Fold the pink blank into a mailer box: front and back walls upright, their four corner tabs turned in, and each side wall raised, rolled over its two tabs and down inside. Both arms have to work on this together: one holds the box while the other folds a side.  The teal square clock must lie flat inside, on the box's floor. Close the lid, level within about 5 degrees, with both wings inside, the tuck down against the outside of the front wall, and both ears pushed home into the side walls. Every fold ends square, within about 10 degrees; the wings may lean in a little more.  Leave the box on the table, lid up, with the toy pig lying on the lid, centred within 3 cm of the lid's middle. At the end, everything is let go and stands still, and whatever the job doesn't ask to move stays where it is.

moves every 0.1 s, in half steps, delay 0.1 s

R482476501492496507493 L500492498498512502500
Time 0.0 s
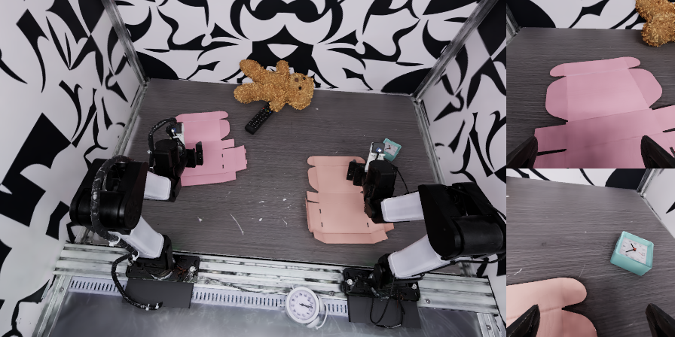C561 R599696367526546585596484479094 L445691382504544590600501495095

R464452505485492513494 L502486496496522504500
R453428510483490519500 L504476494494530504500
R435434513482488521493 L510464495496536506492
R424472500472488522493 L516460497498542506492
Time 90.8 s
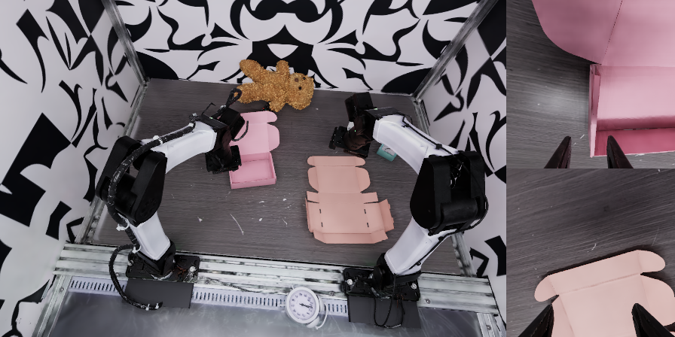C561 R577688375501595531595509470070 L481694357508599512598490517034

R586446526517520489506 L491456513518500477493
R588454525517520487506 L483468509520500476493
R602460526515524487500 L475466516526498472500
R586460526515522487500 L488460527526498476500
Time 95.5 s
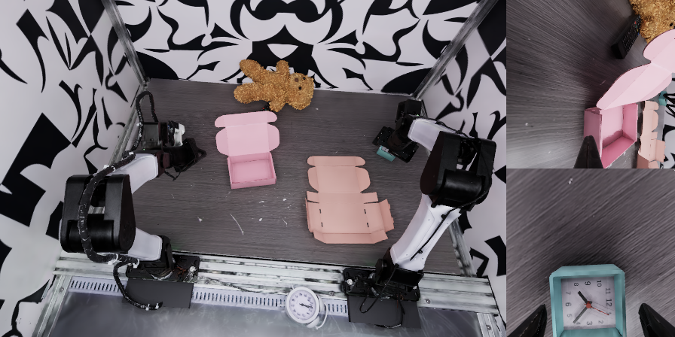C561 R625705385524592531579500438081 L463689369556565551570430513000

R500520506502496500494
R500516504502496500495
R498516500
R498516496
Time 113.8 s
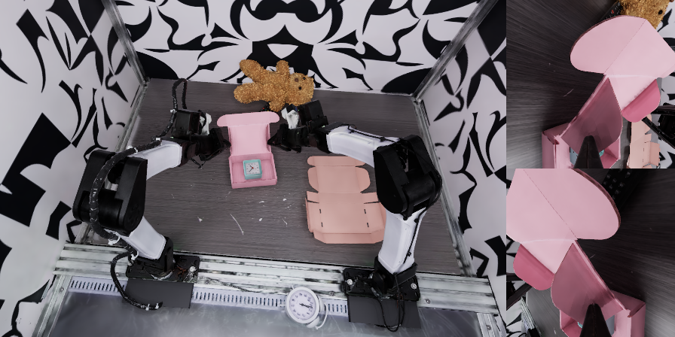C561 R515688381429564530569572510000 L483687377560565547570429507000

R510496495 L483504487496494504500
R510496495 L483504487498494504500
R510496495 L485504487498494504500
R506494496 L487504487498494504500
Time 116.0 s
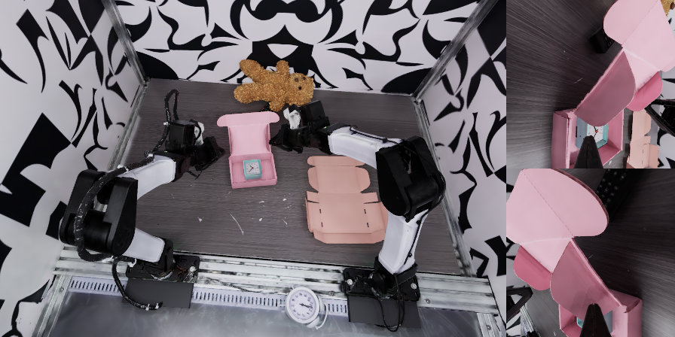C561 R516687381431564532570571509000 L479687370557564552569429512000

R503526516 L579474512510498497500
R497528512498494500500 L573488517506498500500
R495528510496494500500 L573496533506494500500
R495524510 L576496548508492499500
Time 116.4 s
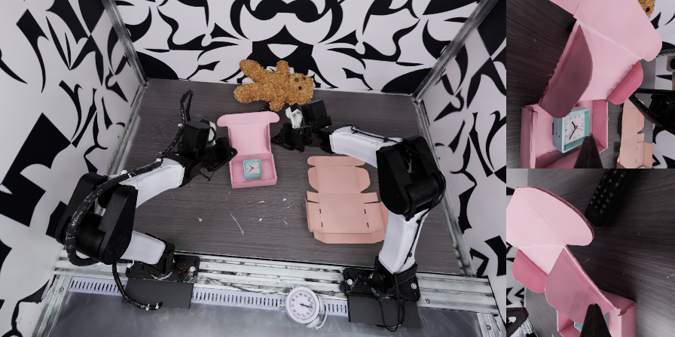C561 R518687382431564533570571509000 L488684368558561554569428509000

R495518510 L580496552510494497500
R497518508 L584498554510496495500
R496520506 L583500558510494495500
R498520504 L566496551510494495500
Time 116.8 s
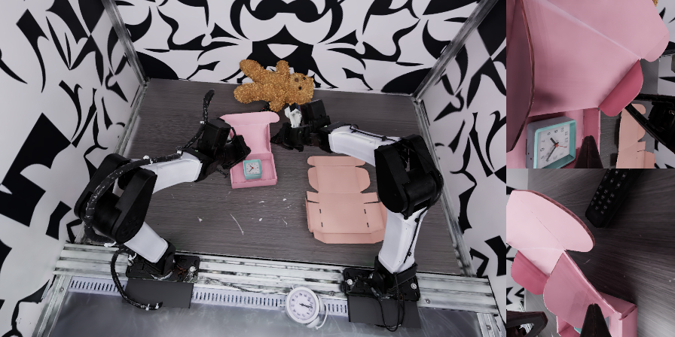C561 R517688383430564532570571510000 L500687373556563554570429511000

R500514502 L557494544510496495500
L549494540510496495500
L549492536510498497500
L546492529510498497500
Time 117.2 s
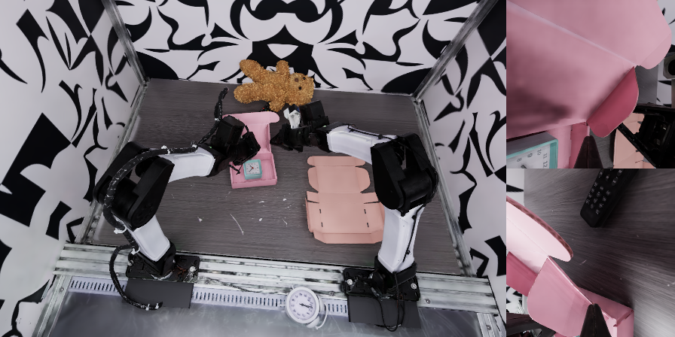C561 R517691384430564531570571510000 L508689377556562555569429511000

L540490521508500497500
L534490520508500495500
L528490520508500495500
L523492518508500497500
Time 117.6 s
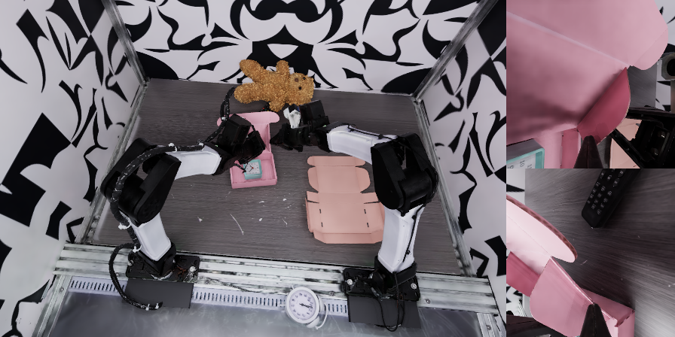C561 R517690384430564531570571510000 L511689378556562555569428511000

L523492516508500497500
L523492516508500497500
L513490513508500497500
L505488510506500498500
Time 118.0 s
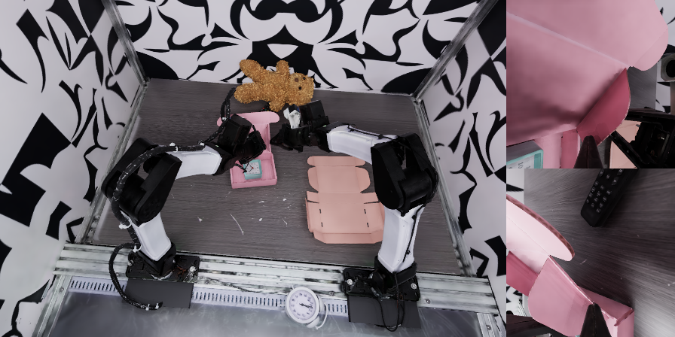C561 R517691383430564531570571510000 L511689378556562556569428511000

L489494481506500498500
L476498454
L467502436
L465502436506500496500
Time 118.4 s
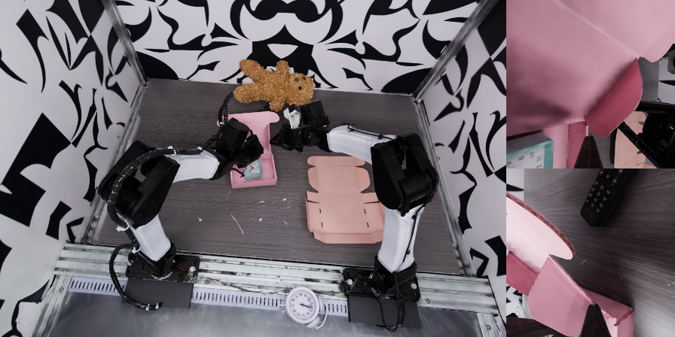C561 R517691383430564531570571510000 L508691374555563555569429511000

L468504444510502495500
L466512448508500495500
L475506464508500495500
L480504479510500495500
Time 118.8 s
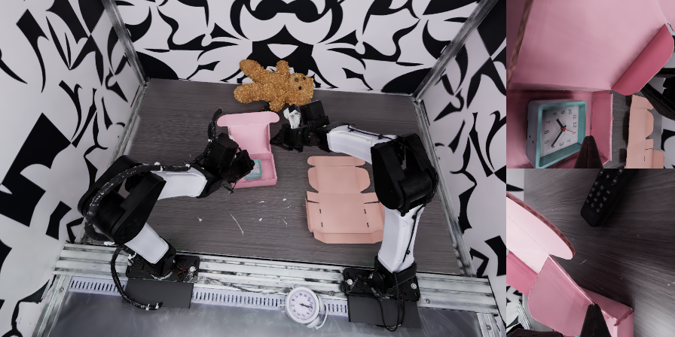C561 R517691383430564531570571510000 L501695363555563555570429512000

L485504489510500495500
L483510489508502495500
L485508491508502495500
L490500499508502497500
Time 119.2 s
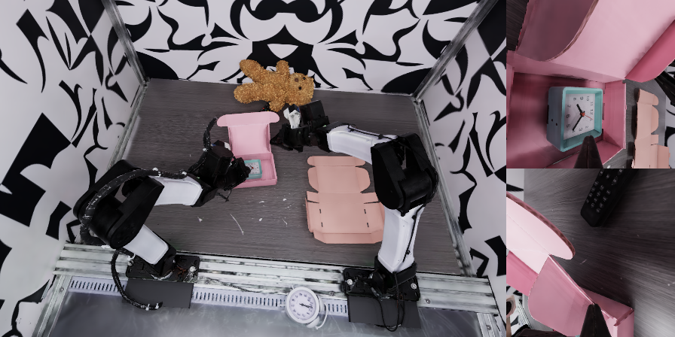C561 R517691383430564531570571510000 L498698359555562556569429512000

L498498502510502497500
L500502504508504497500
L498510502506504498500
L498516500
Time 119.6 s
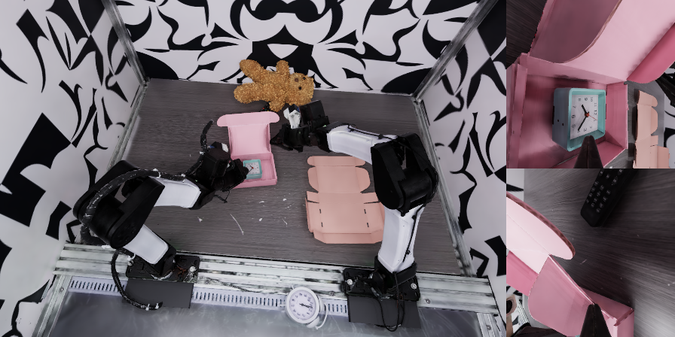C561 R517691383430564531570571510000 L497698359555560558568427510000

L500522498
L502522498
L502516498
L500510498
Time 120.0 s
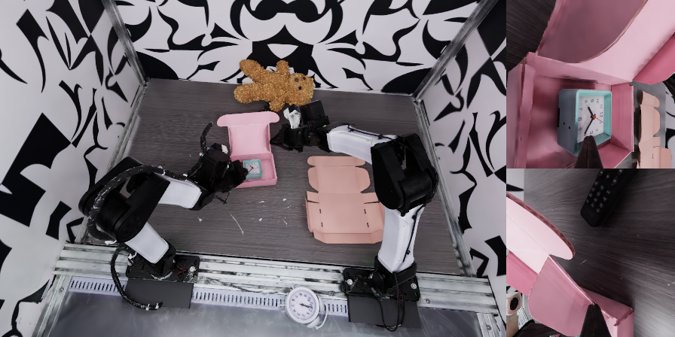C561 R517691383430564531570571510000 L497700360555560557568427511000

L500506498
L500506498
L500508496
L500508496
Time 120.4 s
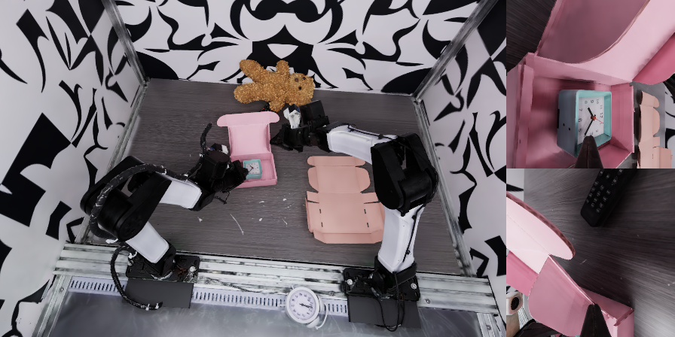C561 R517691383430564531570571510000 L497701360556559558568427510000

L500508496
L500504498
hold
hold
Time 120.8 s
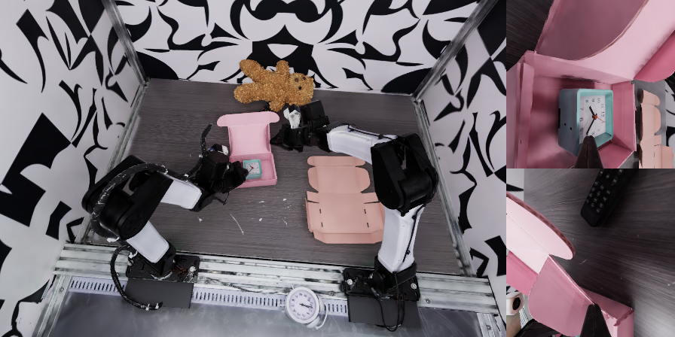C561 R517691383430564531570571510000 L497701359557559558568427508000

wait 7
L504484504
L511464509
L529442540
L547420571
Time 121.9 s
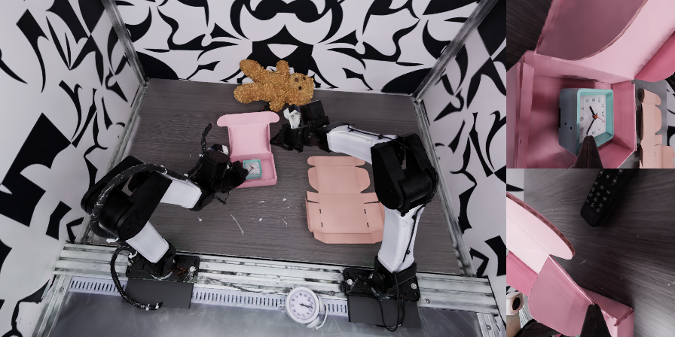C561 R517691383430564531570571510000 L497701360556560557569428509000

L553420590
L544448581
L529486560494500504500
L513502537492500507500
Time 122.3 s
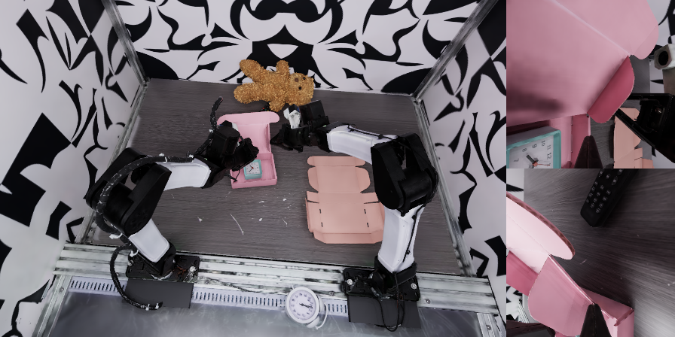C561 R517691383430564531570571510000 L506689374558557559567426506000

L518492531
L524482530
L528478532
L530482524
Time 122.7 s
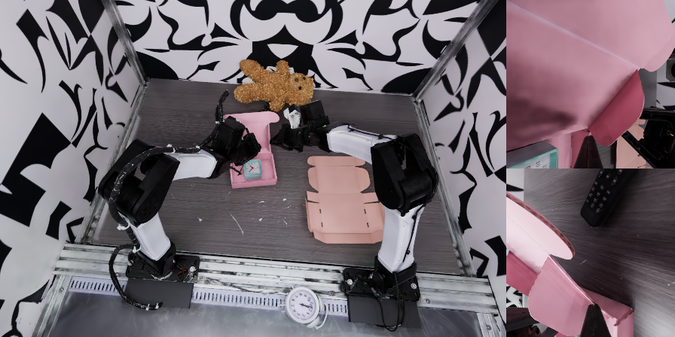C561 R517691383430564531570571510000 L508690379556560557568428509000

L529484514
L529484510
L527482508
L525482508
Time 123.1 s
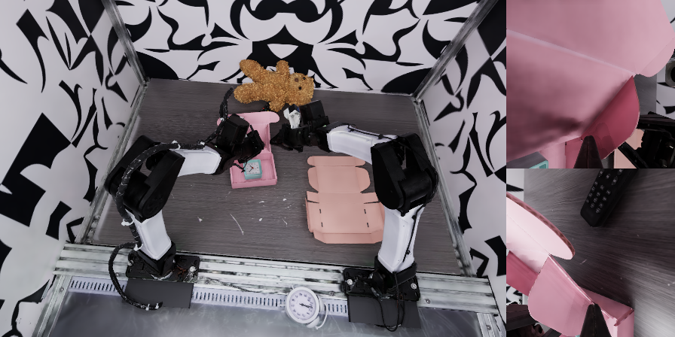C561 R517691383430564531570571510000 L511691380557560556569428508000

L525482510
L523482510
L521480510
L517480511
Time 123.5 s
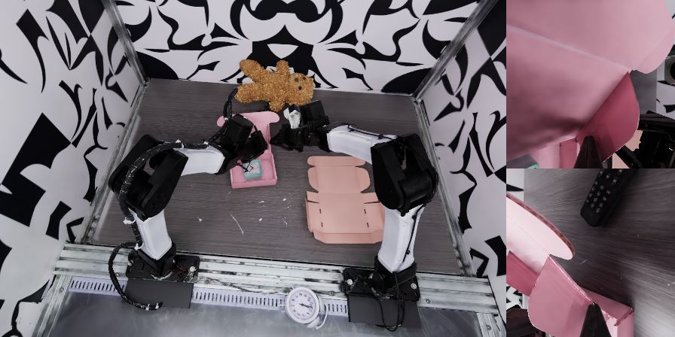C561 R517691383430565531570571510000 L513691380557561556569428508000

L515480511
L515482509
L513480509
L513480507
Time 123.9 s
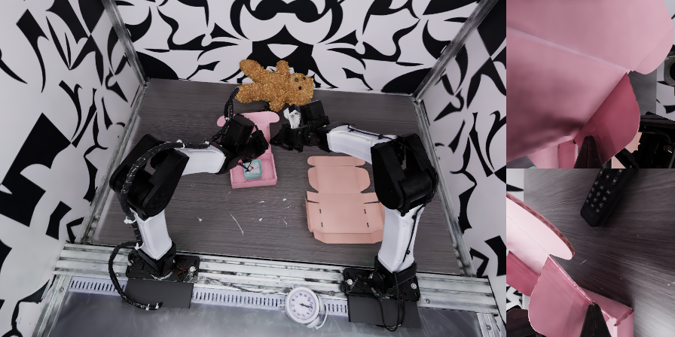C561 R517691383430565531570571510000 L514691380557561556569428508000

L513480507
L513480509
L511482507
L506488506
L502494502
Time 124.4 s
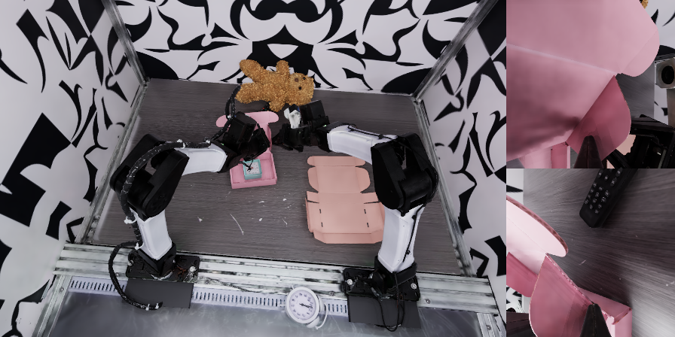C561 R517691384430565531570571509000 L515689381556560557569428508000

hold
R498498498
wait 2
L492496497
L480496496
L464500471
L450504444
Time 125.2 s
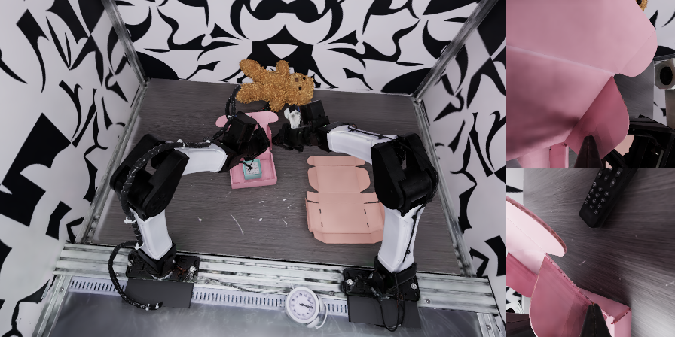C561 R517691384430565531570571509000 L515689381556560557569428509000

L447502432
L453498439506500496500
L458498449508500495500
L458508447508500495500
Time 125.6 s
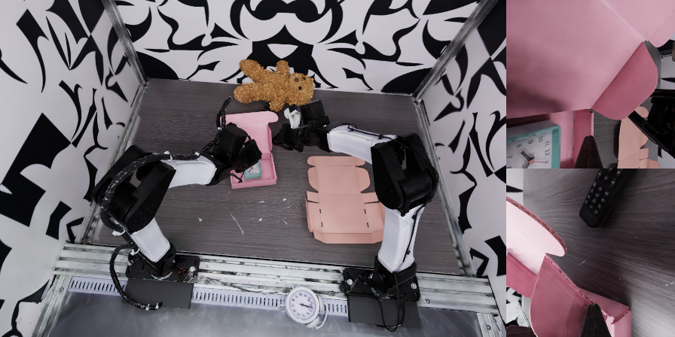C561 R517691384430565531570571509000 L507692370555562556570429511000

L458512447506500496500
L469502464508500495500
L472504476508500495500
L473506484508500495500
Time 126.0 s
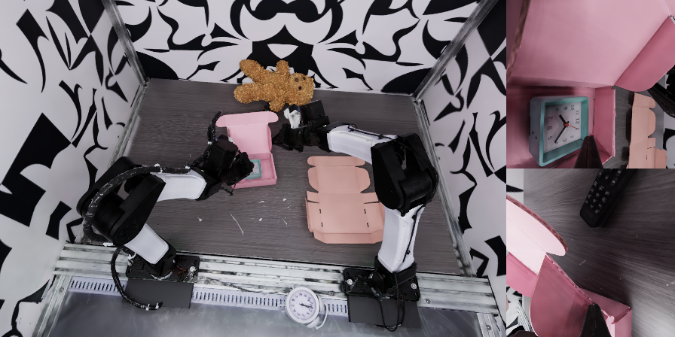C561 R517691384430565531570571509000 L502695362555563555570429511000

L471514482508500495500
L471514484506500496500
L479502490508502495500
L488500497508502495500
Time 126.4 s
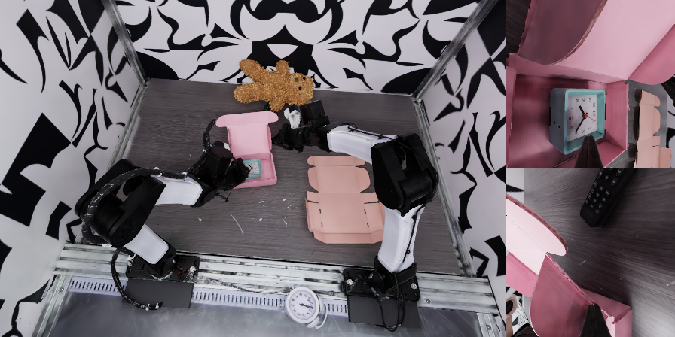C561 R517691384430565531570571509000 L498698360554563556570429512000

L490502499508502495500
L490508497508502497500
L488516495
L488524495
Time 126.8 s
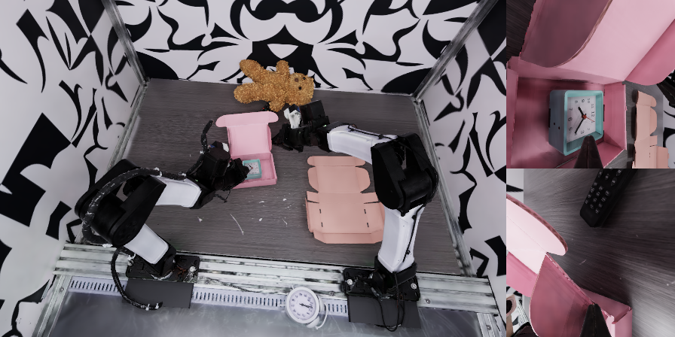C561 R517691384430565531570571509000 L498698360556560558568427510000

L490524495
L490518495
L490512495
L490508495
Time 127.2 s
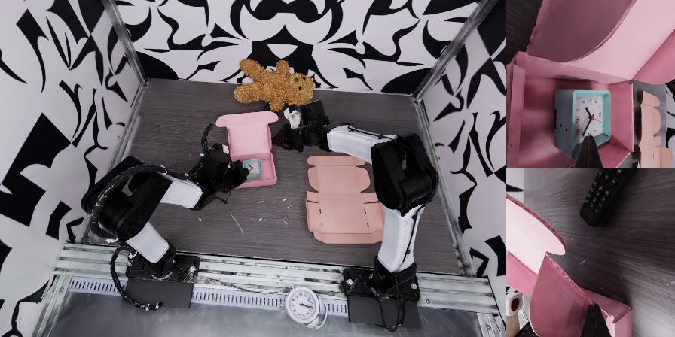C561 R517691383430565531570571509000 L498701360556560558568427510000

L488510495
L487512493
L487514493
L489510493
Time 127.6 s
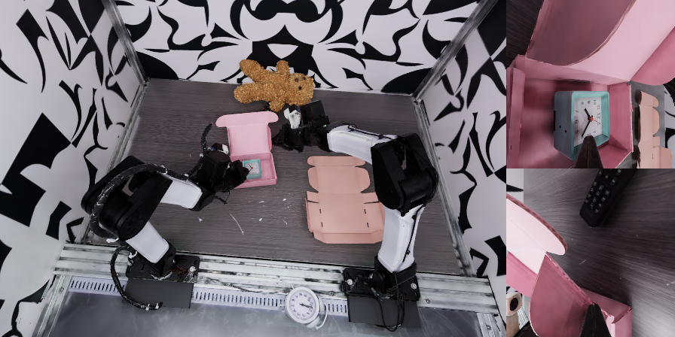C561 R517691383430565531570571509000 L497701360556559558568427509000

L496504496
L498504498
L498504498
L498504498
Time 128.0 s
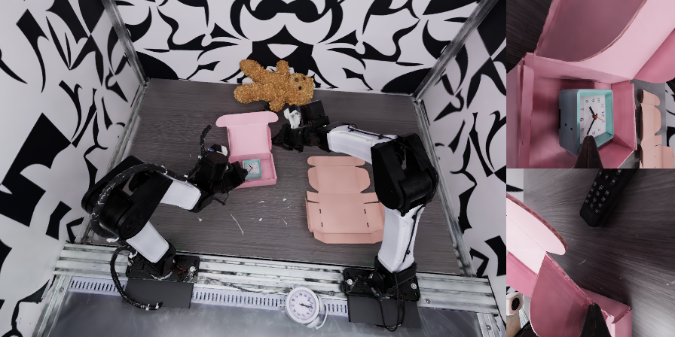C561 R517691383430565531570571509000 L497701359556559558568427508000

L498504498
L498504498
L498504498
L498504498
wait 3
R504494494
R509488487
R507482483
R502476478
R494480478
R491488483
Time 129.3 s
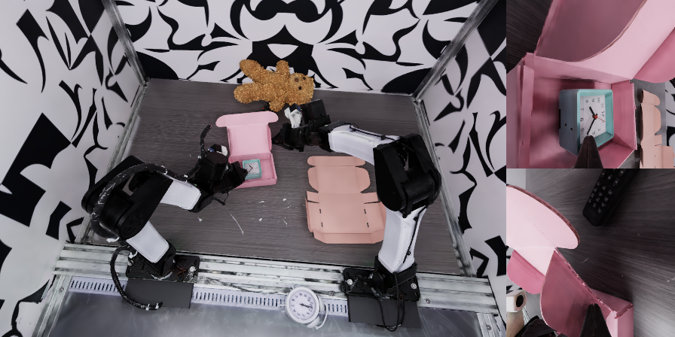C561 R517688383430564531570571510000 L497701359557558558568427507000

R493498484
R491502485
R493502488
R495502490
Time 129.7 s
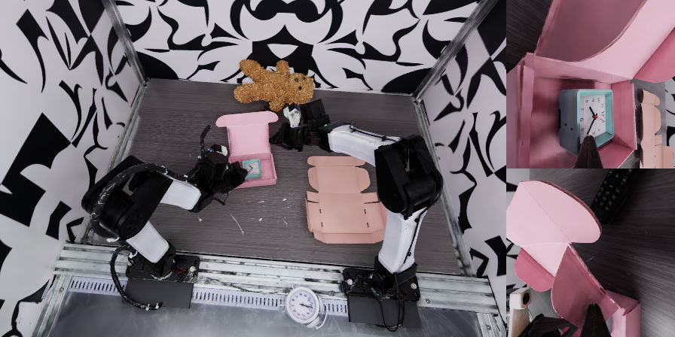C561 R516687382429564531569572510000 L497701359557558558568427507000

R499502492
R502502494
R502502494
R502502494
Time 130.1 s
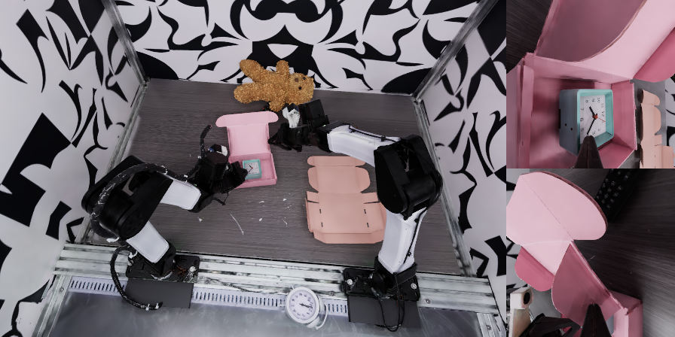C561 R515687382429564530569572509000 L497701359557558558568427507000

R502502494
R502500496
R502496498
R502494500
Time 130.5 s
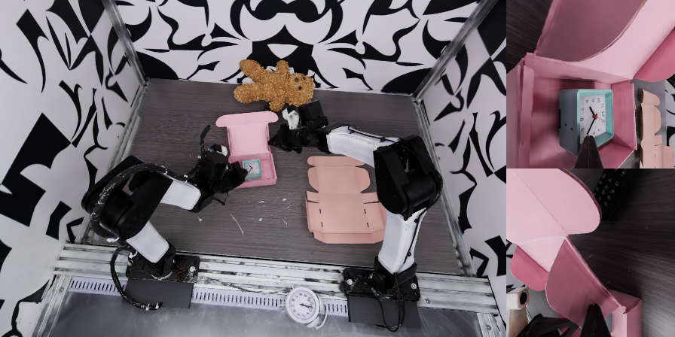C561 R515688381430565531570571509000 L497701359557558558568427507000

hold
hold
hold
hold
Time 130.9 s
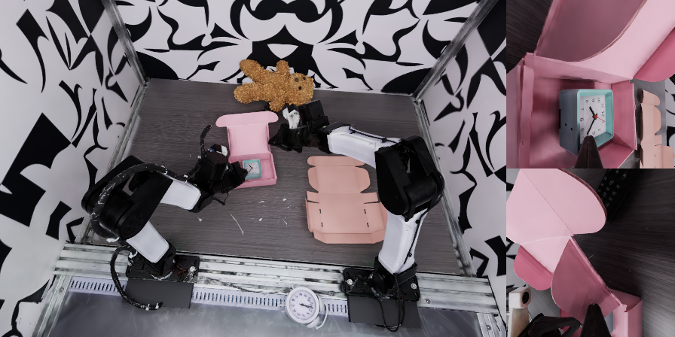C561 R516687381430565531570571509000 L497701359557558558568427507000

R525502506497498516500 L498502498491494493500
R547502512492496531500 L500502500485486485500
R553514532489494545500 L500504498479482482500
R551520558490494553500 L500504498476480478500
R522524549495490542500 L500504498483484483500
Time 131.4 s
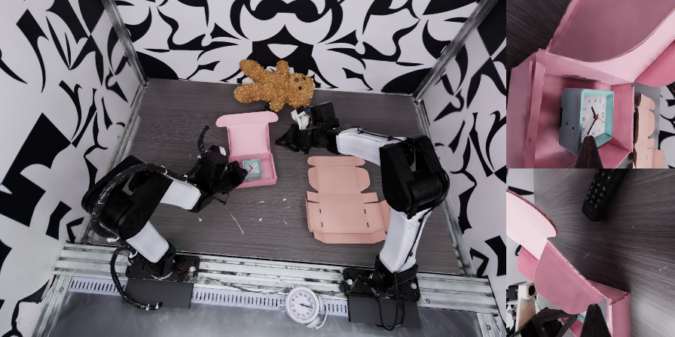C561 R523688383423557530561579505000 L496701359557559558563424516000

R488546533489486545500 L502504498481482481500
R466542531490486551500 L502504498478480480500
R444528526497488542500 L502504498483484483500
R433524515500490530500 L502504498489490491500
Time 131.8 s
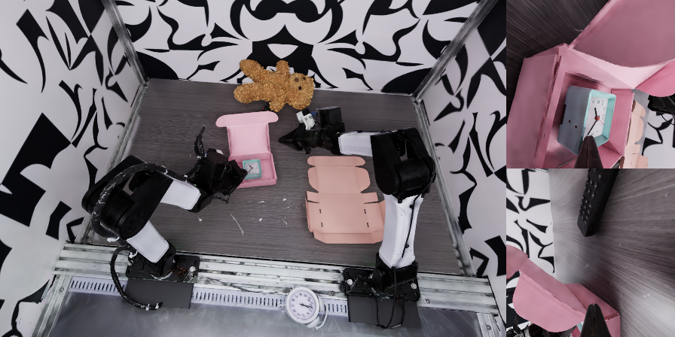C561 R524696389413542526544590500000 L496702359557559558554420528000

R430504505503492518500 L502502498494496494500
R424492500507492514500
R444494500505494512500
R468504504503498510500
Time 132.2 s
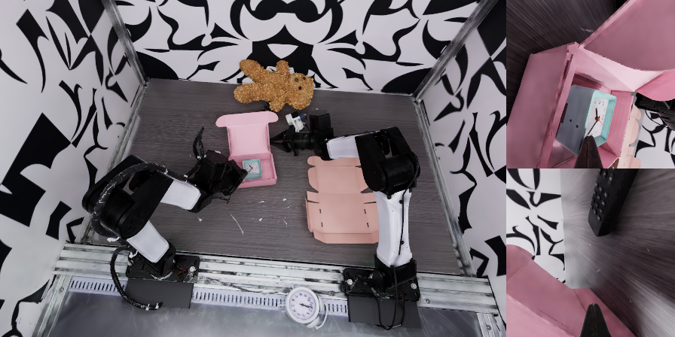C561 R514696388409534523536593501000 L496702359557559558550420532000

R488500503499500514500
R494490494498500520500
R495484482496498524500
R496478472496496524500
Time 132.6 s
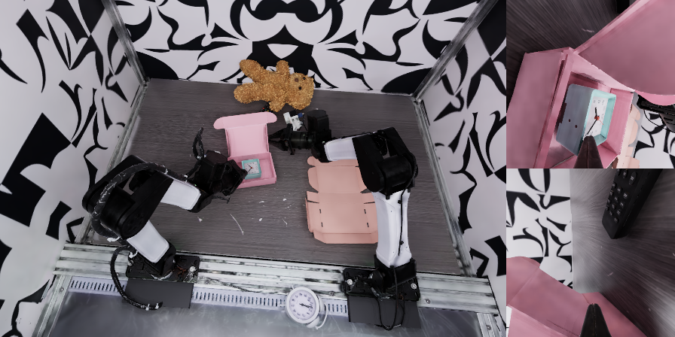C561 R513693388408529525530595501000 L496702359557558558550420533000

R498470468500494522500
R497464466502492520500
R498458468505492518500
R494456478507492514500
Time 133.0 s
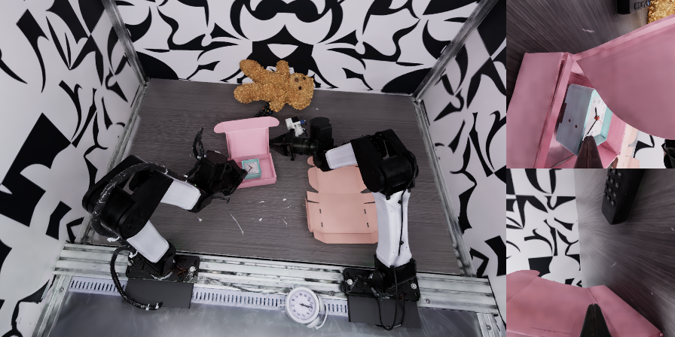C561 R514693384406523525523597495000 L496702359557558558550420533000

R493458481509492511500
R493462481509492509500
R494470476509492507500
R494474476506492506500
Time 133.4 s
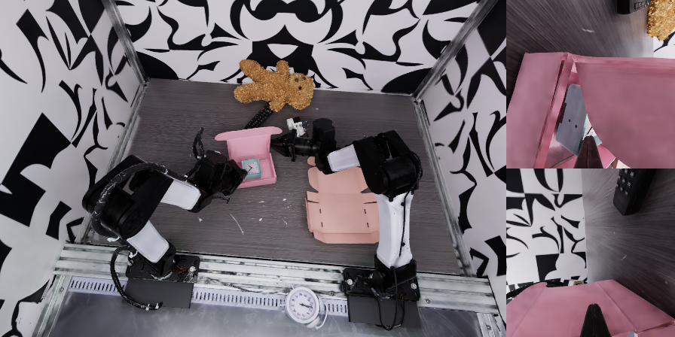C561 R514690382405520525519598496000 L496702359557558558550420533000

R492478477506492506500
R492480479508492503500
R493482483508494503500
R493486488506494504500
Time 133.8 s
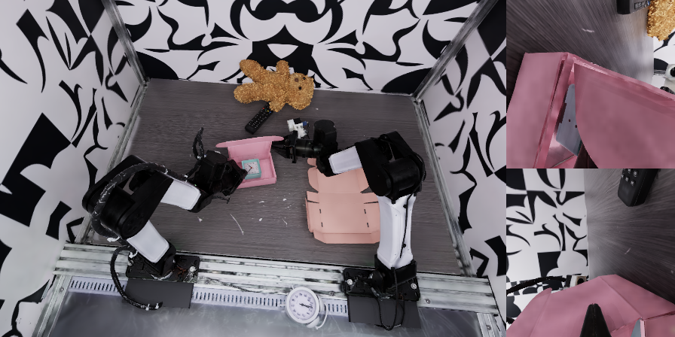C561 R514688379405519525519598496000 L496702359557558558550420533000

R491486493506494504500
R492488495506494504500
R494488494506494504500
R494488494506494504500
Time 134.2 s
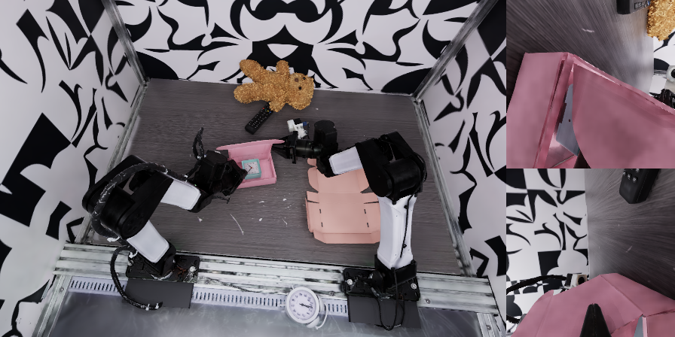C561 R514688379405519524518598496000 L496702359557559558550420533000

R494490494506494504500
R494492494504496502500
R496496496
hold
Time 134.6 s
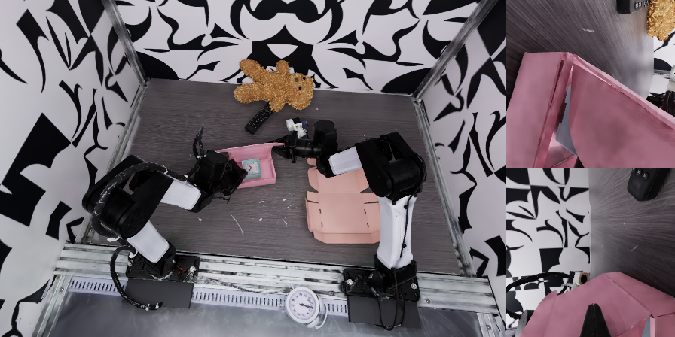C561 R513687378404517523517598499000 L496702359557559558550420533000

hold
hold
R495498514501494484500 L492492495
R490496529500490468500 L485484489
R483488537499486456500 L466468472
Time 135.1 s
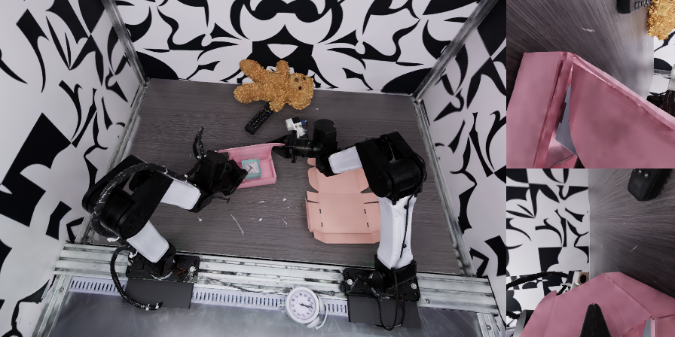C561 R513686379404519521520598500000 L496702359557559557550420533000

R482488533496486448500 L449452462
R493512513491492455500 L456450471508498499500
R502532496482494453500 L456444479520508502500
R507544489478496450500 L450446480527516506500
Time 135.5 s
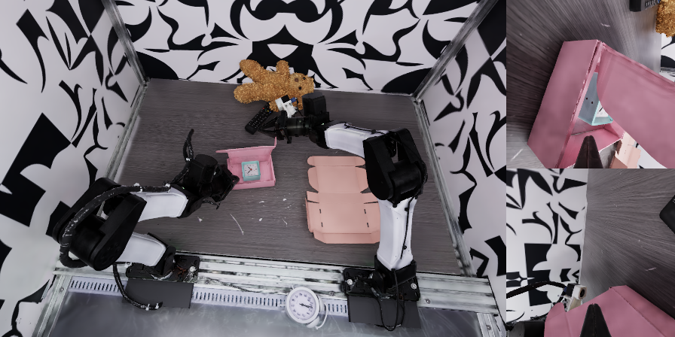C561 R506677386407533515535593510000 L489699351556563553552423537000

R506530498482498451500 L442446478531520508500
R499528492486496449500 L438448477537528509500
R500550480482496445500 L438460473539534513500
R506568475478496446500 L446472474537534513500
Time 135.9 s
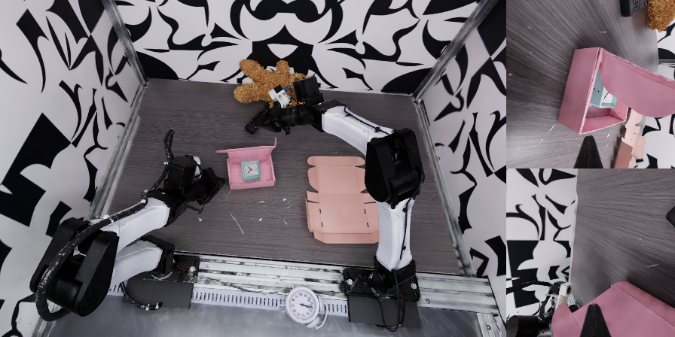C561 R503670386412546512547587512000 L480695347557562554556423529000

R507574463477496440500 L460478473539540515500
R509572455477494434500 L468478474544546519500
R510568447479494429500 L477480482548550520500
R513568439480492427500 L487478487552552522500
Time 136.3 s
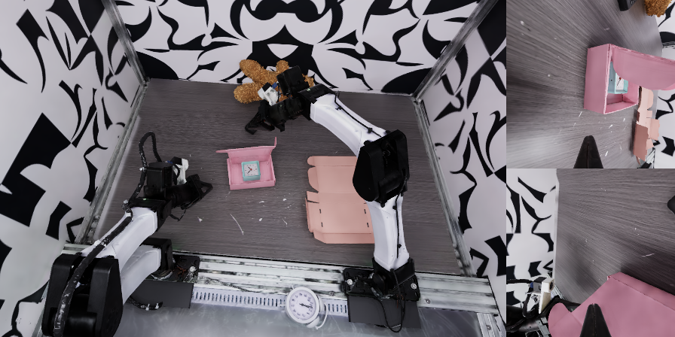C561 R497669382424565507565575515000 L469695342561561551565425511000

R527578432478494427500 L500476496554554522500
R539586433479494429500 L504472506556554522500
R549590434480498443500 L505468518560552524500
R555588436481502457500 L502460528562550523500
